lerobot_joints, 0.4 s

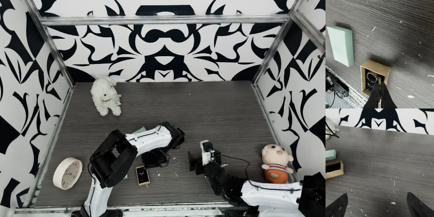R joints 57 70 13 29 40 19, 250 -117 97, 91 23 -35, 25 -97 1, 90. L joints -48 117 83 -79 -10 -70, 205 114 45, -14 42 -90, 30 -84 -44, 2. Camera -104 56 876, 60 -1 -80, -1 -100 1
{"right_j1.pos": 57.0, "right_j2.pos": 69.9, "right_j3.pos": 12.8, "right_j4.pos": 28.8, "right_j5.pos": 39.7, "right_j6.pos": 18.5, "right_grip.pos": 99, "left_j1.pos": -48.1, "left_j2.pos": 117.1, "left_j3.pos": 83.3, "left_j4.pos": -78.8, "left_j5.pos": -9.9, "left_j6.pos": -70.1, "left_grip.pos": 2}

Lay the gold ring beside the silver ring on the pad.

{"right_j1.pos": 57.0, "right_j2.pos": 69.9, "right_j3.pos": 12.7, "right_j4.pos": 28.9, "right_j5.pos": 39.7, "right_j6.pos": 18.5, "right_grip.pos": 100, "left_j1.pos": -47.8, "left_j2.pos": 118.0, "left_j3.pos": 83.4, "left_j4.pos": -78.9, "left_j5.pos": -9.4, "left_j6.pos": -70.0, "left_grip.pos": 0}
